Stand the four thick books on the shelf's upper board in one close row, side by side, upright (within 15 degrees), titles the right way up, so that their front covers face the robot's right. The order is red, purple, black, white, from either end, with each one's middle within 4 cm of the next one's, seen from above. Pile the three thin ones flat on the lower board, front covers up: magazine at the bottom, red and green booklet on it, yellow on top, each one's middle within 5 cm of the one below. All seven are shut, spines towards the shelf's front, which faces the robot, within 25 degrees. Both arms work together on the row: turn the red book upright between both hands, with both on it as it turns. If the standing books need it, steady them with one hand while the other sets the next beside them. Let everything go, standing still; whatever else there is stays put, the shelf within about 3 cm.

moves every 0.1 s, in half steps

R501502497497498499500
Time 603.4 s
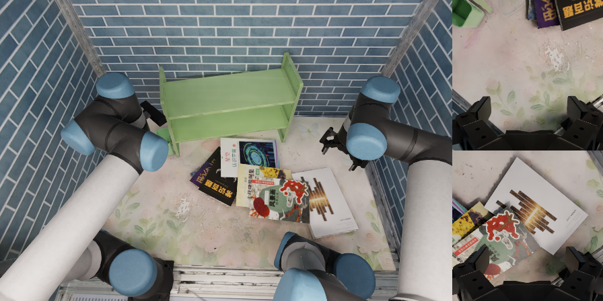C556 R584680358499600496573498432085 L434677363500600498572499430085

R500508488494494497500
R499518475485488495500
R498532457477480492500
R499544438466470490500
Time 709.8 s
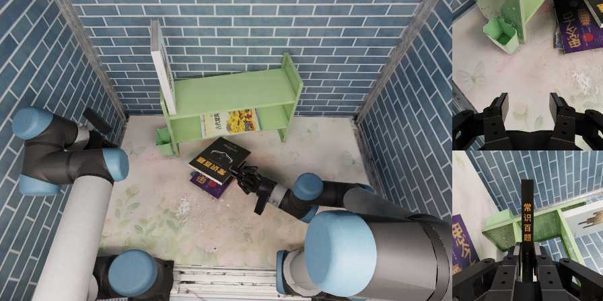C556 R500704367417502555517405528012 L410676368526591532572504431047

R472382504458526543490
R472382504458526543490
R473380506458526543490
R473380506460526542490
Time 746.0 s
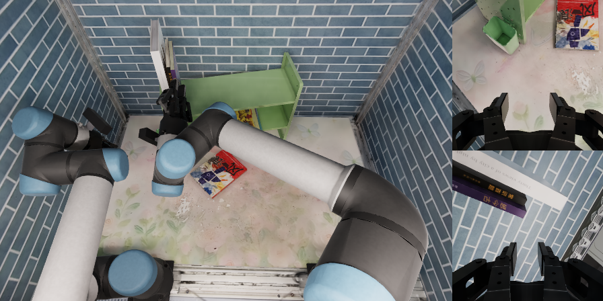C556 R464628393505475597457412480025 L410676368526591532572504431047

R611544524502540531500
R634558524502548540500
R656574518500554548500
R673592511501560557500
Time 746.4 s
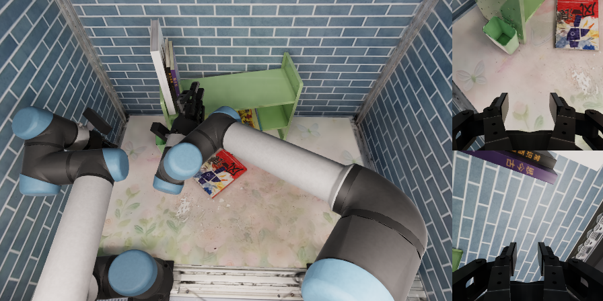C556 R479634395527477594468406486025 L410676368526591532572504431047

R685612500502566563500
R693632486502570571500
R695654473501574578500
R690674457501576582500
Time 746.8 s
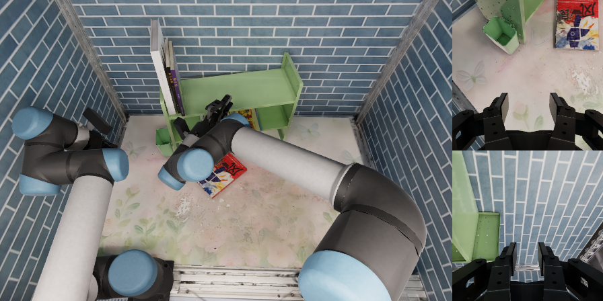C556 R502649394557489582493401491025 L410676368526591532572504431047

R679696443500578588500
R631656452501560569500
R616670445500560572500
R599684436501560578500
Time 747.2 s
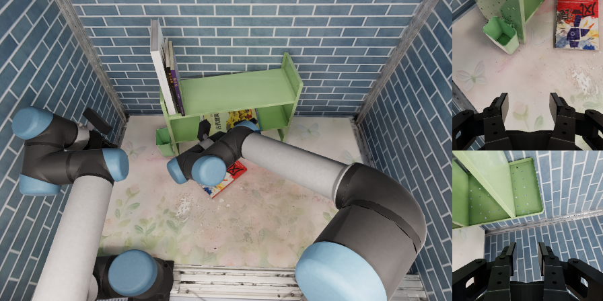C556 R520670388578511562522403489025 L410676368526591532572504431047

R589708426500564588500
R571728420500568597500
R548738415502568603500
R519736417501566606500
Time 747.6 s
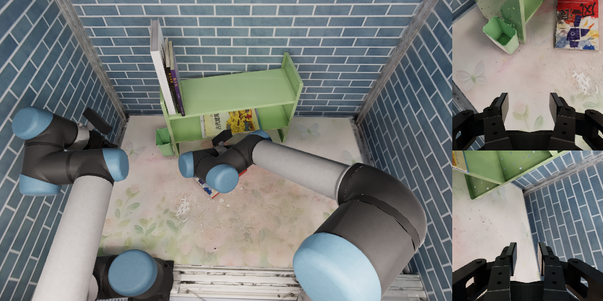C556 R530696378582542540553418478025 L410676368526591532572504431047

R492728422502562607500
R463712429502558607500
R442692436501554606500
R425668446502548603500
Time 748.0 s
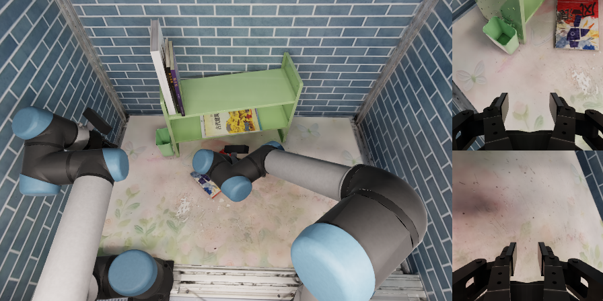C556 R527723369563575521576448461025 L410676368526591532572504431047

R411642454501542598500
R405616463501538594500
R400592470501532590500
R401570476501526582500
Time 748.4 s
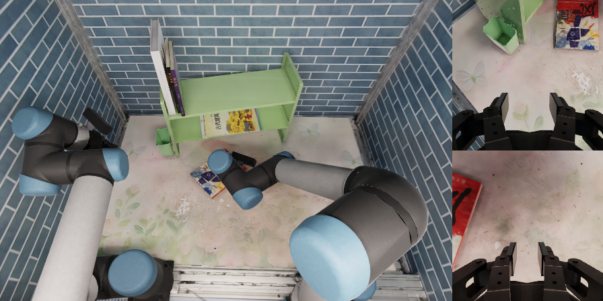C556 R518737364536592514582476448025 L410676368526591532572504431047

R406550481503522577500
R415532485502518568500
R425520486502514559500
R437510490501512550500
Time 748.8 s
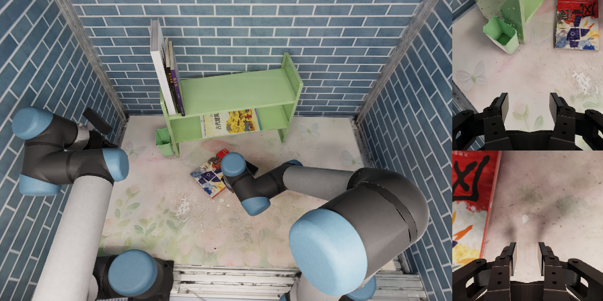C556 R505743361504599513580505440025 L410676368526591532572504431047

R449504492501508538500
R465500495501506530500
R478500499501504518500
R488498500502502511500
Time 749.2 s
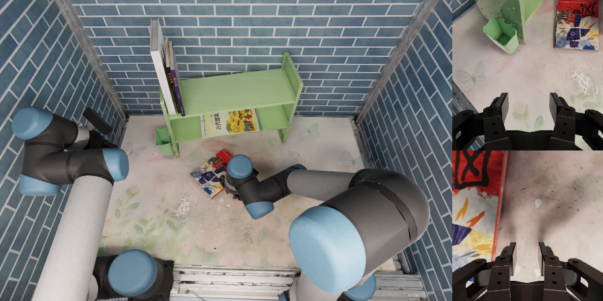C556 R500744360491599514577515438025 L410676368526591532572504431047

R494498501
hold
hold
hold
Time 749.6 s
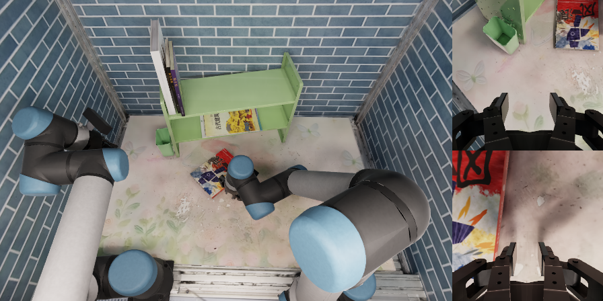C556 R500744360490598514577517438025 L410676368526591532572504431047

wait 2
L499502503
L502506508499496498500
L506514518498492497500
L512526528496486493500
L517538541495480491500
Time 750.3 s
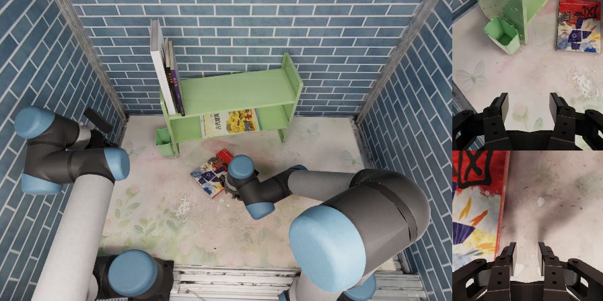C556 R500744360490598514577517438025 L410677369526591533574503432047

L525550550493474488500
L530560559491468484500
L535570565490462483500
L543580570488456479500
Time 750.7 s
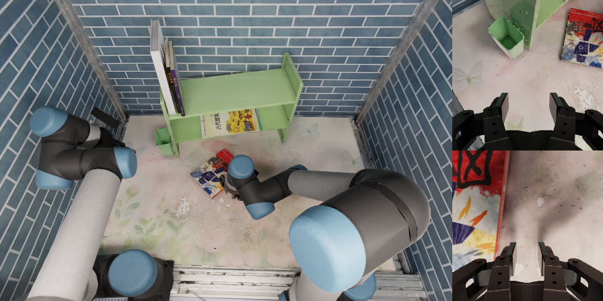C556 R500744360490598514577517438025 L413684376528590533582496443047

L550590570487452477500
L556598569484448477500
L561604566483446475500
L566610561482444473500
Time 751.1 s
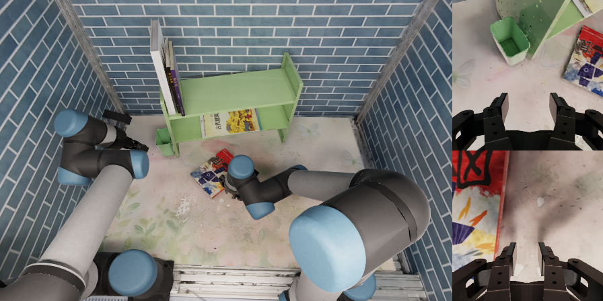C556 R500744360490598514577517438025 L420695385529589534591484462047

L570614557481442472500
L573616550480440470500
L574618540480440470500
L576616532479440471500
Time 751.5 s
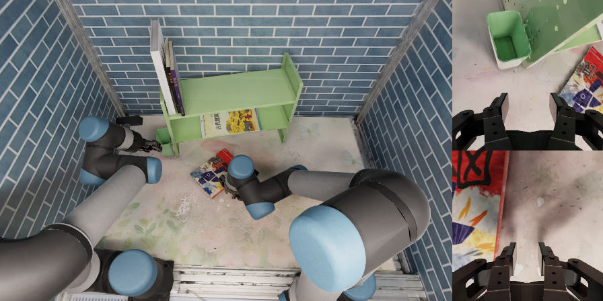C556 R500744360490598514577517438025 L428709392532588534595471487047

L575614521478440469500
L574610513478440469500
L572606505478442469500
L570600497479444471500
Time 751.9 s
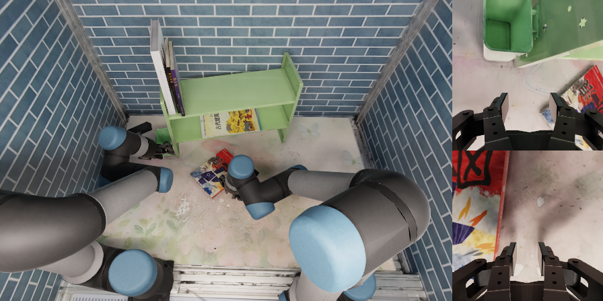C556 R500744360490598514577517438025 L437722394535587535590459514047

L567594491479446471500
L561586486478450474500
L554578482479452475500
L548570479480456477500
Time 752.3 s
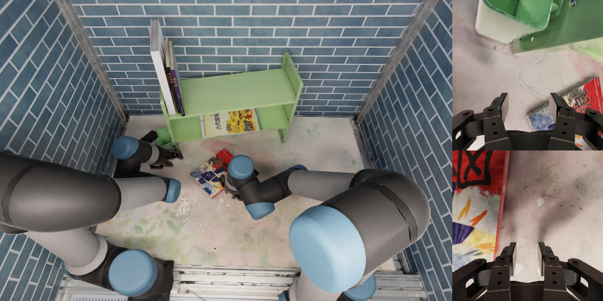C556 R500744360490598514577517438025 L445732393537586535579451537047

L543560478483462478500
L536552479485466481500
L530542480487472485500
L525534483490478487500
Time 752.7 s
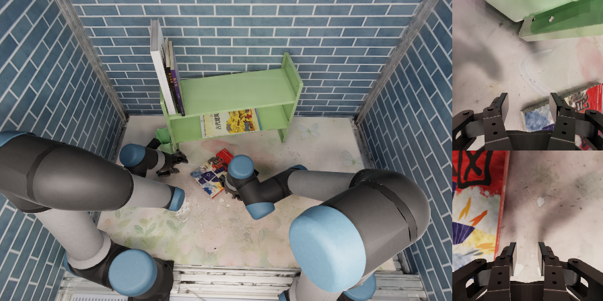C556 R500744360490598514577517438025 L449739390539585535568448551047

L518524487492484491500
L511516491494490494500
L506510494496494498500
L504506495
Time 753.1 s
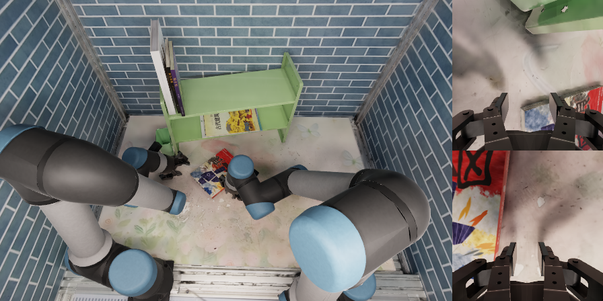C556 R500744360490598514577517438025 L451741389540585535564447556047

L503504498
hold
hold
hold
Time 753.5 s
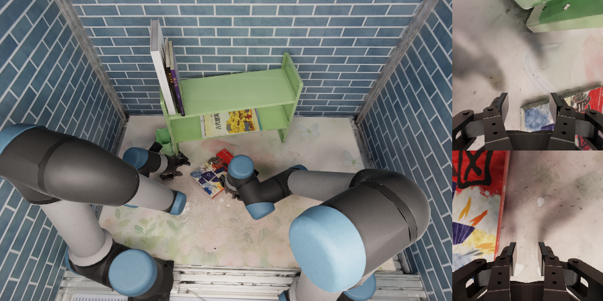C556 R500744360490598514577517438025 L451741389540585535564447557047

hold
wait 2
R500500500496536505540 L507506505500500500460
R500500500492572509540 L517512509500500500460
R500500500491578512540 L519512510500500500460
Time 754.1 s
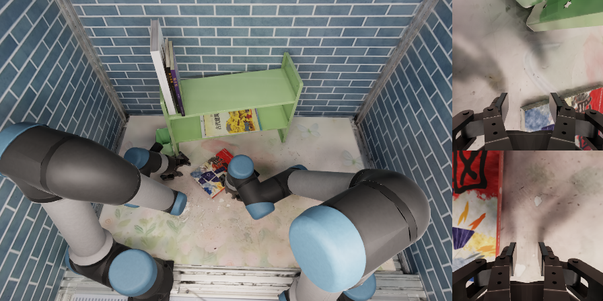C556 R500744360490598514568517429031 L452742389539585534564448557043

R500502500489590513540 L523518512
R502502499489592513540 L525524511502500499461
R502502499489596513535 L528530512502500499475
R502502499491580512521 L524526509502500499489
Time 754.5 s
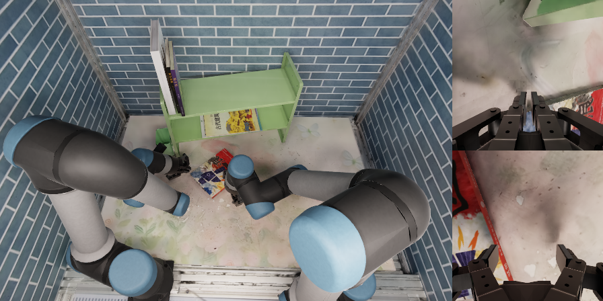C556 R500744360490598514536517408069 L455745390540585535564447556005

R502502499489598513520 L518518508502500499493
R502502499487616517512 L510510506
R502502499483638519500 L507504505
R502502499482652522500 L505500504
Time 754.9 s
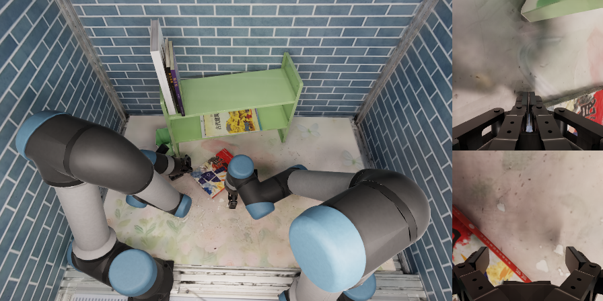C556 R500744360490598514491513401085 L456747391540585535564447556001

R502502499482660522500 L502500503
R503502501481664523500
R499508505485626518500
R497514511491588512500
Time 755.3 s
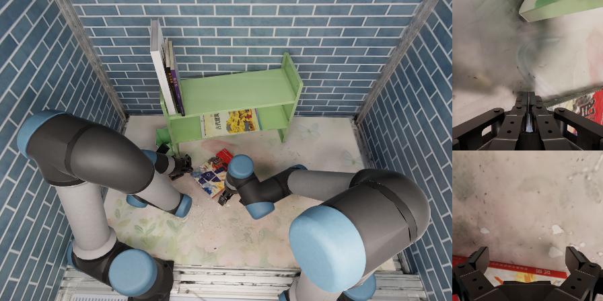C556 R500744360490598514437504422085 L456747391540585535563447556001

R496520516494552506500
R495524519498528504500
R493526520498514501500
R496522516498508501500
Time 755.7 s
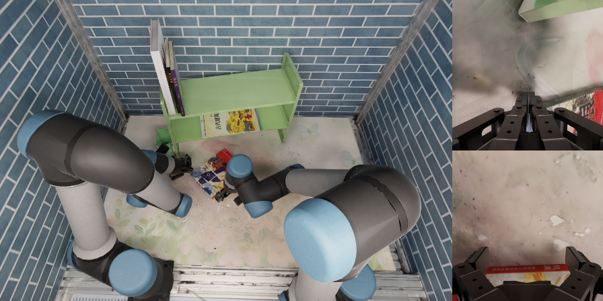C556 R499746362490598514422501438085 L457747391540585535563447556001

R496522516
R496520514
R496520514
R496520514
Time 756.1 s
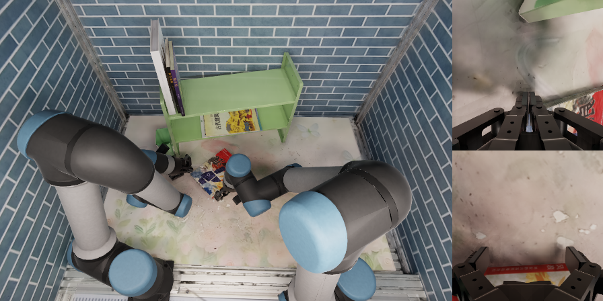C556 R498748364490598514421500438085 L456747391540585535563447556001

R496518514
R497516511
R500512507
R500510504
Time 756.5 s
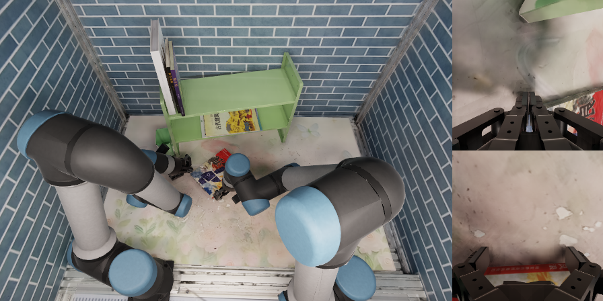C556 R497749365490598514421500438085 L456747391540585535563447556001

R502506503
R501506502
R500504504
R497504506
R497504506
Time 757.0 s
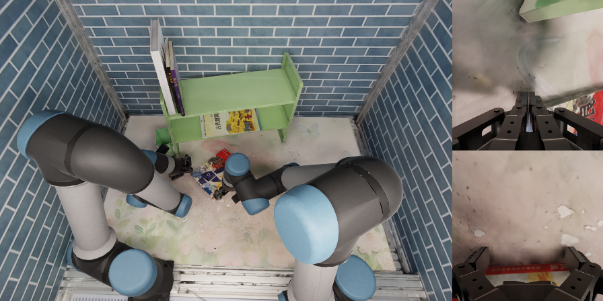C556 R497750366490598514421500439085 L456747391540585535563447556001

R495502507
R494502506
R494502506
R494502506
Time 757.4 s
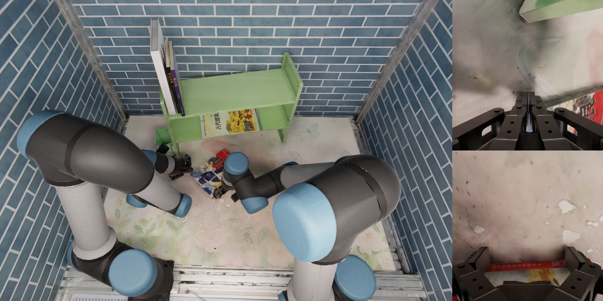C556 R497750367489598514421500439085 L456747391540585535563447556001

R495502503
R495502503
R495502503
R495502503
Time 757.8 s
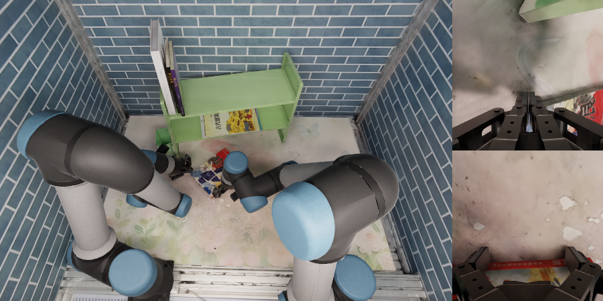C556 R496750368489598514421500439085 L456747391540585535563447556001

R493502504
R493502504
R492502502
R493500504
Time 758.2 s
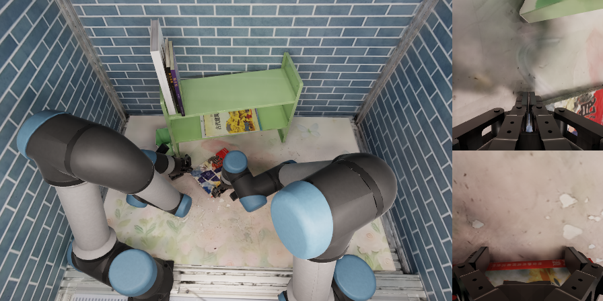C556 R496750368490599514421500439085 L456747391540585535563447556001

R493500504
R495498503
R495498503
R495498503
R495496503
R495496503
R496496505
R498496504
R498496504
R496496505
R496496505
R496496505
R496496505
R498492504499500498500
R497488502496500498500
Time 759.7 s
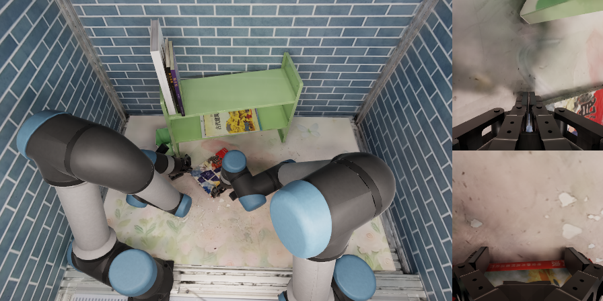C556 R495750369490599513421500439085 L456747391540585535563447556001

R497484502496502500500
R497480502496504505500
R495474503493504516500
R495470503491504524500
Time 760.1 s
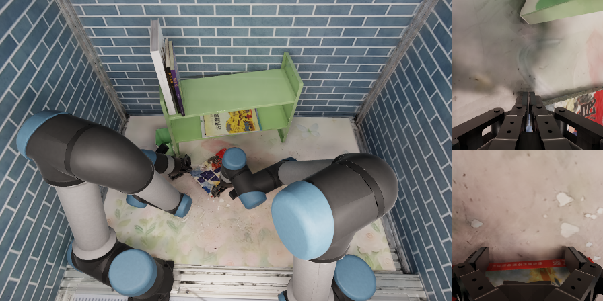C556 R495749368489599510420497440085 L456747391539585535563447556001

R491468505489504532500
R490468503487502538500 L503500498
R487468505485498539500 L503500498
R488470507484496540500 L503500498
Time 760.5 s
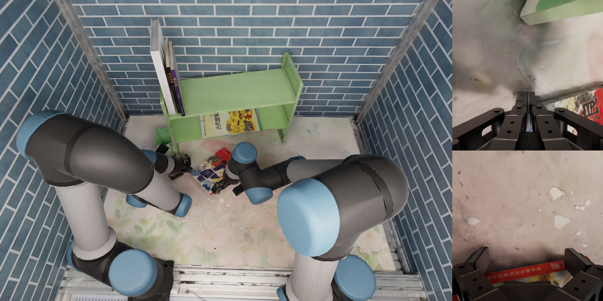C556 R495747368477597505421484441085 L456747391539585536563447556001

R486472508483490535500 L503500498
R486474508486486531500 L503500498
R487478510497480534500 L503500498
R488480511508478537500 L503500498
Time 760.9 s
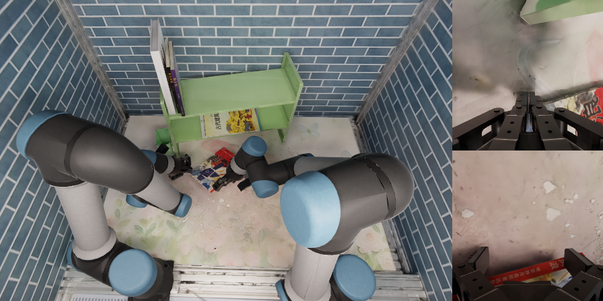C556 R493744369462592497428468439085 L456747391540585535563447556001

R491480508518478543500 L503500498
R493482504525478548500 L503500498
R497482499529480550500
R498482497532480551500
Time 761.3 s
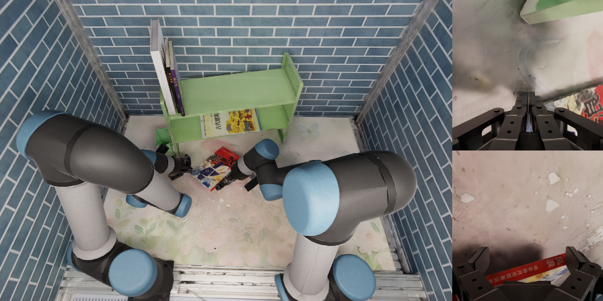C556 R492742371445584500441461429085 L456747391540585535563447556001

R500484496535482552500
R500484496537484552500
R498486497539492551500
R496486498538498550500
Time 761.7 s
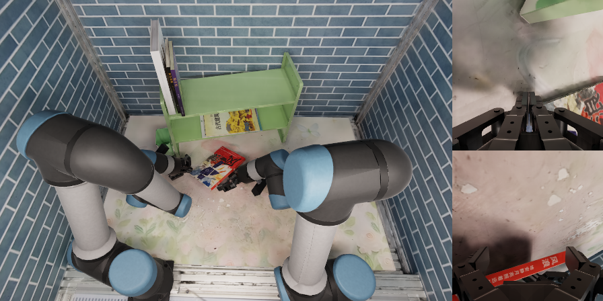C556 R491740371428569508454461420085 L456747391540585535563447556001

R495482499523510544500
R491478501510518541500
R489472502490526534500
R489470504475530528500
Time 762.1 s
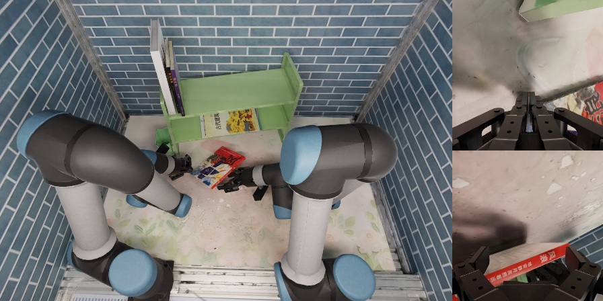C556 R490737372418555517455459421085 L456747391540585535563447556001

R488468507463532524500
R489468509456532521500
R490470510451532519500
R489470513449532520500
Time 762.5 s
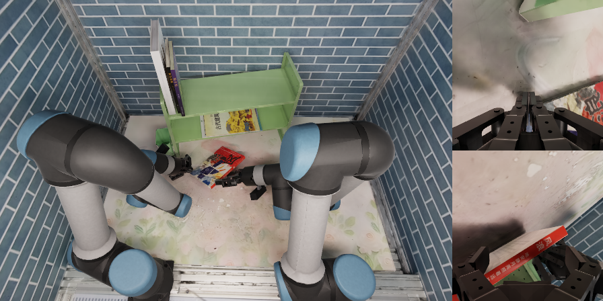C556 R489734373416551519451444433085 L456747391540585535563447556001

R491472517453538518500
R493476520454542517500
R499480522456546516489
R502488524458548515489
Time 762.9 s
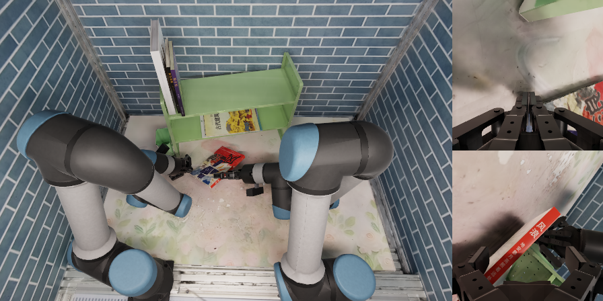C556 R489731375416549523446429455085 L456747391540585535563447556001

R504492519468538512489
R507496517469534511490
R510500513474532511484
R511502512474532511487
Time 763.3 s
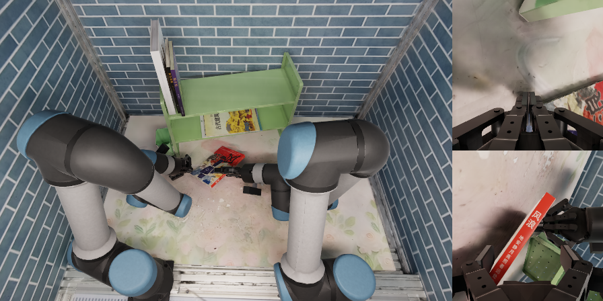C556 R490730378418548531445420477074 L456747391540585535563447556001

R509502508480524509487
R510504506480524509474
R510506506480522509483
R512508505480524509487
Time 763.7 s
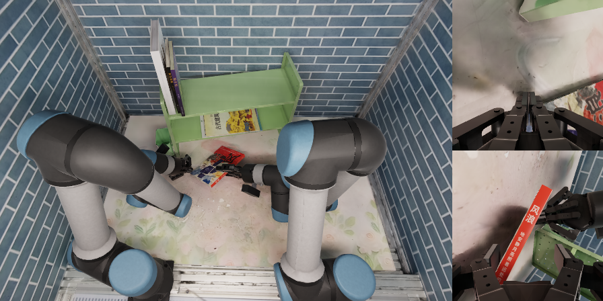C556 R491730380419547535446416489057 L456747391540585535563447556001

R512508505480524509487
R511508503480524509484
R511508503481524511488
R510508501481524511488
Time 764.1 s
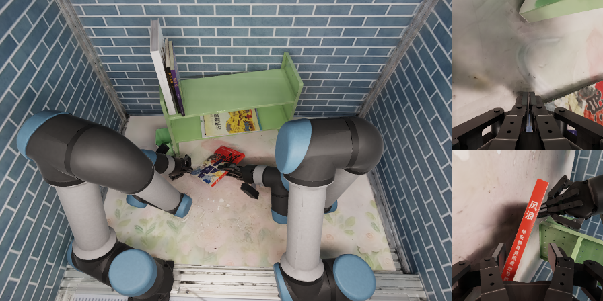C556 R492730380421547539449414500048 L456747391540585535563447556001

R510508501483522510488
R507506500483520510500
R507506500483520510492
R506506499481522511492
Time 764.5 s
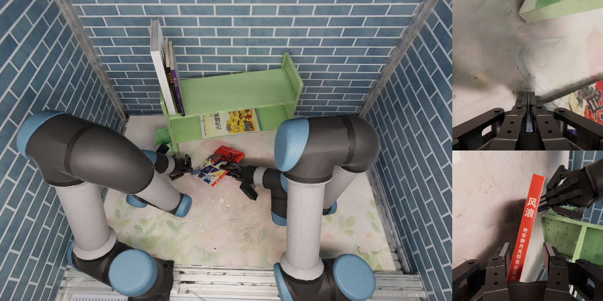C556 R493731381423546544454412511036 L456747391540585535563447556001

R506506499480524514492
R506506499480524514490
R505506497478522517490
R505508497474522519492
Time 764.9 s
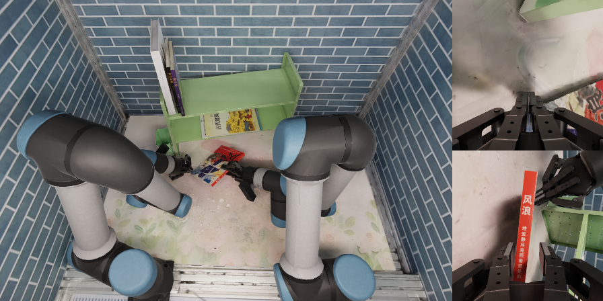C556 R494731382424545547461411523028 L456747391540585535563447556001

R505508497474520519492
R504506495481514515473
R506504494487510510478
R503502494491506505479
